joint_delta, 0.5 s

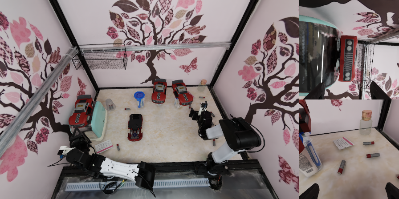R joints 5 91 16 58 15 7, 374 -315 107, 94 -17 -29, -19 -98 -4, 92. L joints 77 12 6 4 51 -92, 171 458 220, 91 43 -1, -2 6 100, 66. Camera -150 49 860, 65 0 -76, -3 -100 -3

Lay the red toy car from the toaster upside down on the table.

L496497493546499499499
